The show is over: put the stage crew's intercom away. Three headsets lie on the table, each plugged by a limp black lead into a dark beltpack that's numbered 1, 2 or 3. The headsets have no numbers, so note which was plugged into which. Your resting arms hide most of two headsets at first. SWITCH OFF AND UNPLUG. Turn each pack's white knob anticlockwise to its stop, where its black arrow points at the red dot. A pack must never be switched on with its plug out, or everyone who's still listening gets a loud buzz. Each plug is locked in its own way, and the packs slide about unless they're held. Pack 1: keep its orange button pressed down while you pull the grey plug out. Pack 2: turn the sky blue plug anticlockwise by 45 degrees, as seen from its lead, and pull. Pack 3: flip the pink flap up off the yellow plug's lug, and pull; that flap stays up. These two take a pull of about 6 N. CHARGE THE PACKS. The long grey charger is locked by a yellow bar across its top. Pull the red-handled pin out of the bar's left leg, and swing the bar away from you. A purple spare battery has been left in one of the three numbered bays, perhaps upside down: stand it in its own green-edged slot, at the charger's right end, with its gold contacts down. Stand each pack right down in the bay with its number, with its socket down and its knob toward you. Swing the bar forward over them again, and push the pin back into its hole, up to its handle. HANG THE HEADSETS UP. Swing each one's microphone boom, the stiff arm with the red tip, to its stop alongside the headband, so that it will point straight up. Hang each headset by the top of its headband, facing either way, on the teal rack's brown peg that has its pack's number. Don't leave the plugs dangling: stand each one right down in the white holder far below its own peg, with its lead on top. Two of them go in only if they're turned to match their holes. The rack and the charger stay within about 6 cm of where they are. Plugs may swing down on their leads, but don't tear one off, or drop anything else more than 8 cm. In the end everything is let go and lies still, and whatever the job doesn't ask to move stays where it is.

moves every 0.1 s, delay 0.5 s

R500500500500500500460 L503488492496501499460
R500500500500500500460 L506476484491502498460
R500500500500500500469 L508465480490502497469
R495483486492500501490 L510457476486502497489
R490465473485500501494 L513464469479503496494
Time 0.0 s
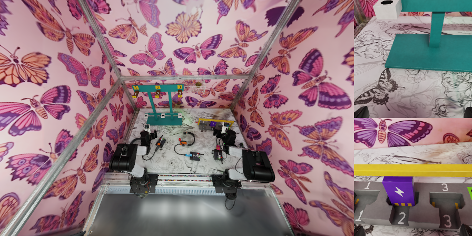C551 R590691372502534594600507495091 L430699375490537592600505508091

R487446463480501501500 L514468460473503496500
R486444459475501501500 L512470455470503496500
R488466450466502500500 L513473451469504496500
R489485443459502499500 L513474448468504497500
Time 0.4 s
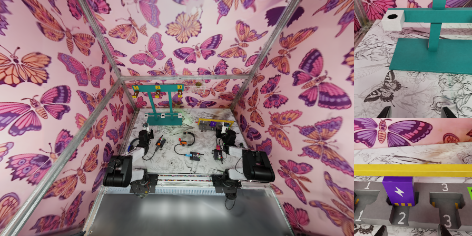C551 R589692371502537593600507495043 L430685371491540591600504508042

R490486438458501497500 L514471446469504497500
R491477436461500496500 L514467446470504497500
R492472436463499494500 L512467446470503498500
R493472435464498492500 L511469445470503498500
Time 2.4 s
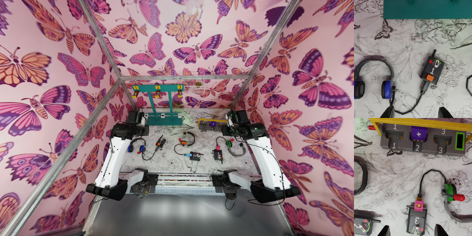C551 R577647339502585552600499497042 L439647342501585553600501497042

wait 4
R507507500498504503500 L495508495499506506500
R515514500494509506500 L491515489499512511500
R521520499492513508500 L488523483498518516500
R520526498490514509500 L487527482497520518500
R518529497489513511500 L487527485497522520500
R517529498489513512500 L487527487497522520500
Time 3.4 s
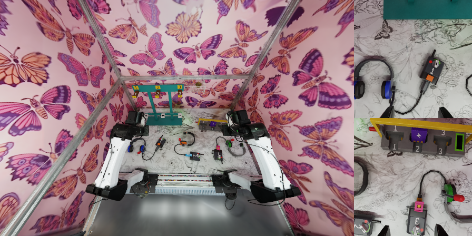C551 R577647339502585553600500497042 L439647341501585553600501497042

R517528498489514513500 L486527487497522521500
R515527497490514513500 L485527486497522521500
R515527497490514514500 L484526486496522521500
R514527497491514514500 L484527485496522521500
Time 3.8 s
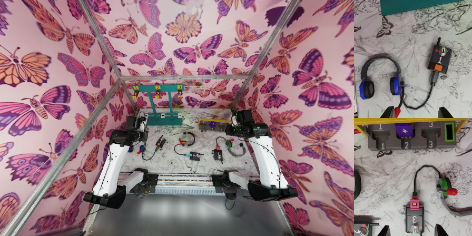C551 R586652339504588547598505481042 L437653334500586552597514478042

R515526497492514514500 L484527485495522521500
R514526497492514515500 L485529484494523521500
R514526498493514515500 L485528484494523521500
R514526499494514515500 L485529484493523521500
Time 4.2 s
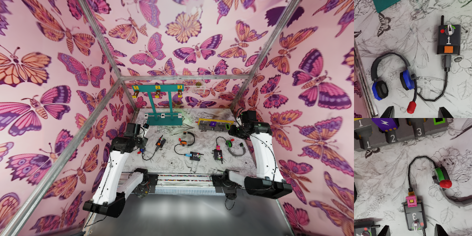C551 R594658338502592539592513464042 L433661329496586550586529457042

R512525499495513515500 L485528485492521520500
R510521499496512514500 L486525486493519518500
R507518499496510513500 L488521488494516516500
R501514499497506510500 L491515493495511511500
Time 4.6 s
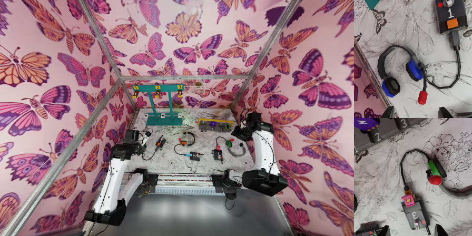C551 R601664337497594533583521448042 L430668323491586550568541440042

R500513498497505509500 L493514495495509509500
R499513498497504508500 L493514495495507508500
R501513497497505508500 L493515493495507508500
R501514497497504508500 L493514493496506507500
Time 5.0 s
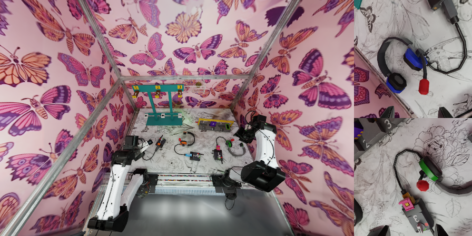C551 R607670337491595531572528437042 L426675318486587548548548426042

R500513497497504508500 L493513493496505507500
R500513497497504508500 L493514493495505507500
R499512497497504508500 L494513494495505506500
R497511497497503507500 L494512495496504505500
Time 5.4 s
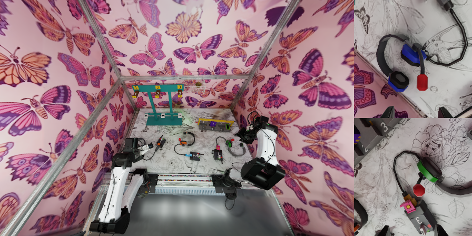C551 R609672338488594531568531433042 L425677316485587547538549421042

R496509497497502506500 L495510497497502504500
R494508496497501505500 L497508498497501502500
R495508496497501505500 L498507499497501502500
R495508496497501505500 L498507499497500501500
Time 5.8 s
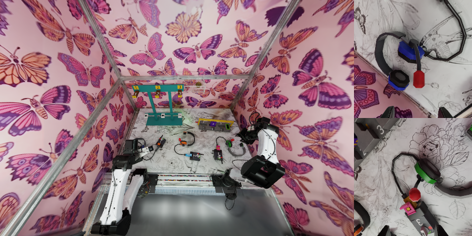C551 R611673337486594532564533430042 L424679314483587546531550419042

R495508496497501505500 L498507499
R495507496497501504500 L498507499
R496505497498501503500 L498505500
R497502497 L499503500
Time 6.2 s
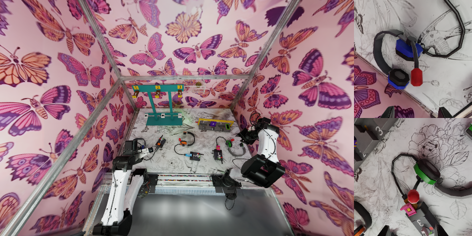C551 R611674338485594532563533430042 L423680314482587546528550418042

R498501498
hold
hold
hold
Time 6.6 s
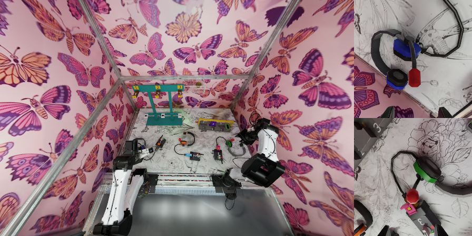C551 R610675337483594530561534429042 L423681314481588545528548417042

R498511504 L497511505
R496519508 L494520510
R495524511 L493524512501500500500
R497520515501499498500 L496519515
R500513514 L499510515504502499500
R502511513502500498500 L500507514504502499500
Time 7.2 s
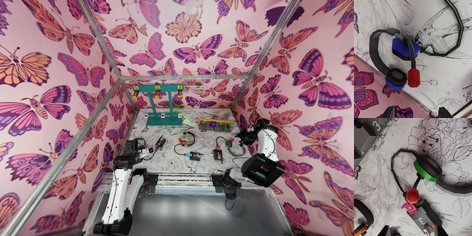C551 R610676337481594529560535428042 L423682314480588544528548417042

R502510510502500497500 L501506512503502499500
R500511509 L501507510503502499500
R500510509 L501506509502502498500
R501509509 L501506508502502498500
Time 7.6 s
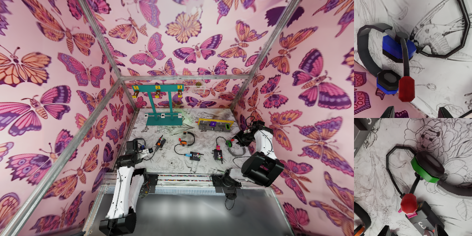C551 R607684338480594528559534427042 L419691316478588542529547417042

R502509508 L501506508502502498500
R501509507 L502507508502502498500
R501507506 L502504506502502498500
R502504506 L502501505502502498500
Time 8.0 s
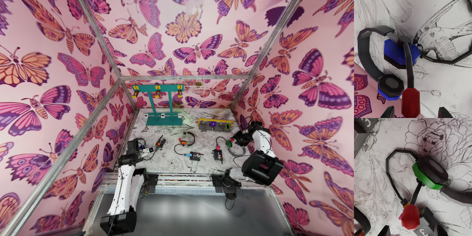C551 R607687340480594528559535427042 L419693318477588542529548417042

R503502505 L503499504502502498500
R503502504 L504499503
R502502504 L504500502
R502501503 L504500502
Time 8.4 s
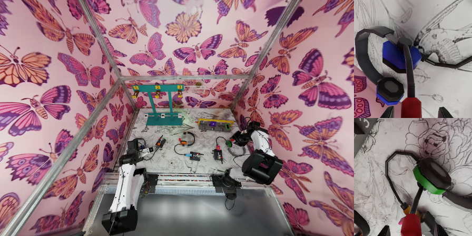C551 R606689341480594529559535427042 L418695320478588543529548417042

R502501503 L503500501
R502501502 L502500501
R501500501
hold
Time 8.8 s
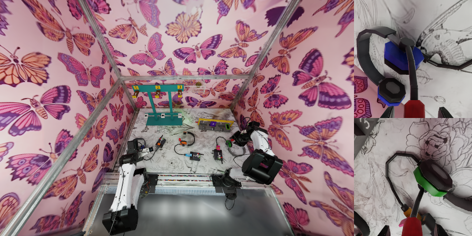C551 R607690341481594529559535427042 L418695320478587544529549417042

hold
hold
R500499500500500501466 L500500500500499501466
R500499500500500501466 L500500499500499501466
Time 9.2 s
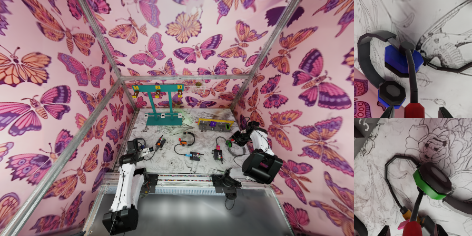C551 R607690342482594529560534427042 L419695321480587544528548417042

R500499500500500501482 L499500499500499500482
R500499500500500501491 L499500499500499500490
R500499500500500501491 L499500499500499501490
R499499500500500501491 L500500499500500501490
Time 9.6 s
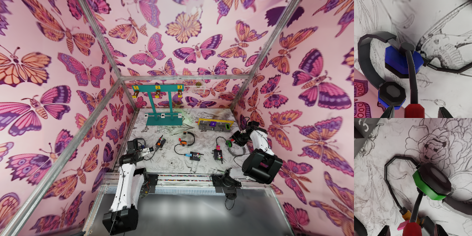C551 R607690342482594529560534428026 L419695321480587544528548417025

hold
hold
hold
hold
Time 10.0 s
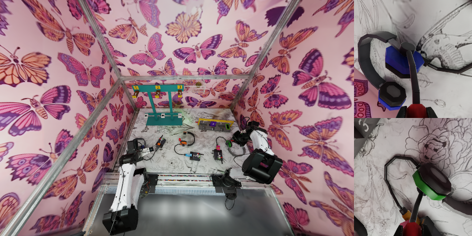C551 R607690342482594529560534427017 L419695321480587544529549417018

R501500496508500501490
R501500491515500501490
R500502485522499502490
R500503484524499501490
R499504486525498501490 L499496504492500500490
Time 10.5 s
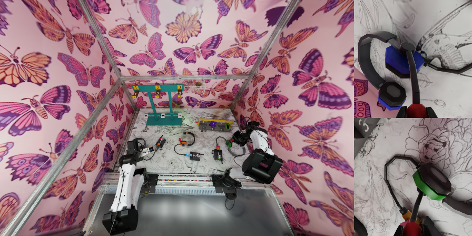C551 R607690342482594529560534428017 L419695321480587545529549418018

R498504488525497501490 L500493509484500500490
R497506489525496501490 L499490513477500500490
R497507488525496501490 L499491514475499499490
R496505493518496500490 L499494506483499499490
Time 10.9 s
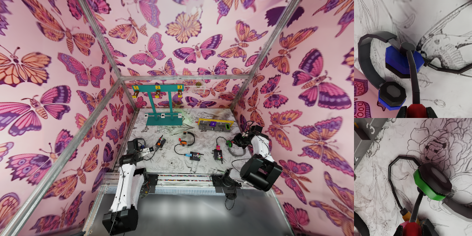C551 R608690337482588545558546433017 L419695321480587545529549418018

R495506494516496500490 L500495503485499500490
R496506494515497499490 L500497501485499500490
R495506493516497500490 L500496504483499500490
R495504495512498500490 L500496501487499499490
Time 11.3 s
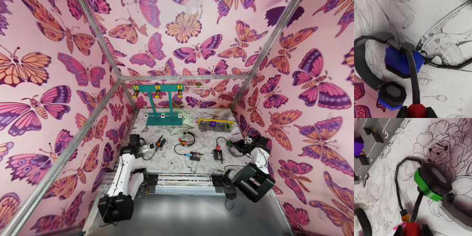C551 R609692332481574565557562446017 L419693325480594527528532409018

R495504495511498500490 L500499499488499499490
R495504495511498500490 L500499499488499499490
R495505494513498500490 L500498502486500499490
R495505494513498500490 L500498503485500500490
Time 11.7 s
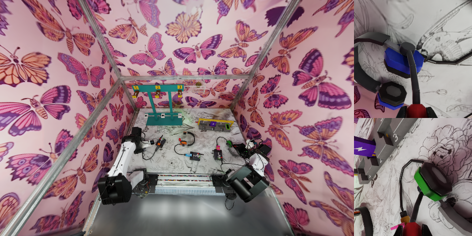C551 R609694330481563575558569457017 L419692329479597512528518406018

R495504496510498500490 L500499500488500500490
R494502498507498500490 L500499498492500500490
R494501499505498499490 L500500496495500500490
R494501499504498499490 L500500495496500500490
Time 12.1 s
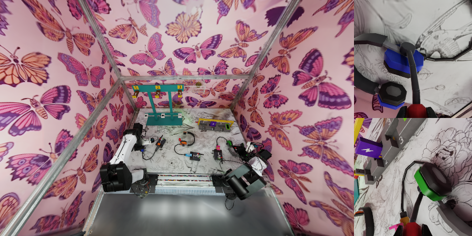C551 R609695328481555581557573464017 L419691331479598503529509405018

R495500499503498500490 L500500495496500500490
R495500500503498500490 L500500495496500500490
R496499500503498500490 L500500496496500500490
R497499500 L500500495496500500490
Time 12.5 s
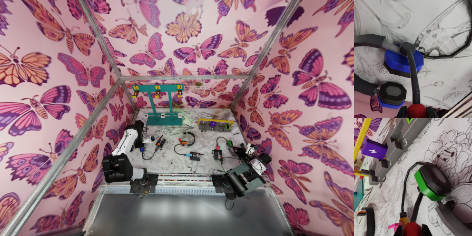C551 R609696327481550584557575468017 L419691332479598496529503404018

R498499500 L500500495497500500490
L500500495
L500500495
L500500496
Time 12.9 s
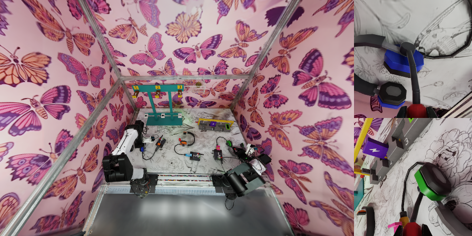C551 R608696327480549585558576470017 L419691332479598496529502404018

L500501497
hold
hold
hold
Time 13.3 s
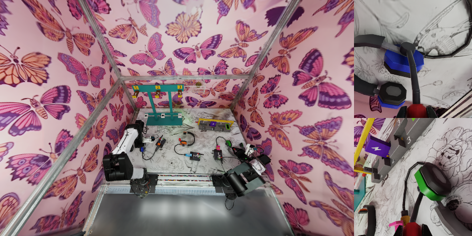C551 R607696327479548585558576471017 L419691332479598494529500404018

hold
hold
R501499500500500499519 L500501501500500499524
R501499500500500499519 L500501501500500499524
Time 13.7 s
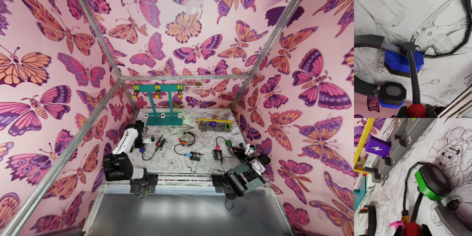C551 R607696327479548585558576472017 L419691331479597493529499404018

R501500500500500499515 L500501501500500499517
R502501500 L501501503
R502501500 L501501504
R502501500 L501500504
R502501500 L500500504
R502502500 L500500504
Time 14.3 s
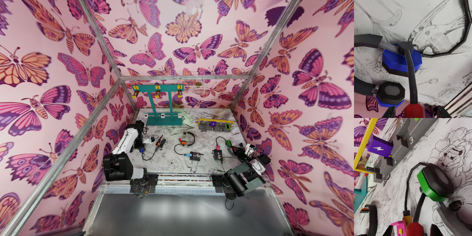C551 R607696327478546586558577473035 L419691330479597492529498404040

R502502499 L500499504
R502502499 L500499503
L503484503502498498500
L506470503501496496500
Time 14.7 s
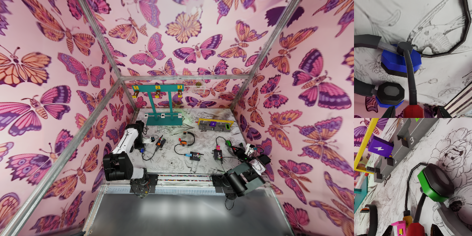C551 R607696327479546586558577473035 L419691330479597491529497404040

L507465502501495495500
L506476496499490489500
L505492488497486484500
L503499487497482480500
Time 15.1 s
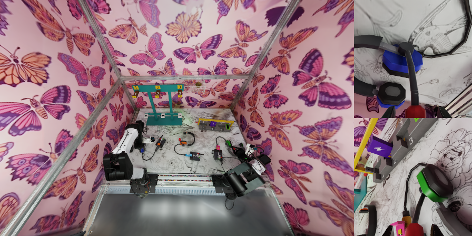C551 R607696327479547586559576473035 L419691331479597492529498404040

L505500491500482479500
L506498494502482478500
L507498496503482478500
L508498496504481477500
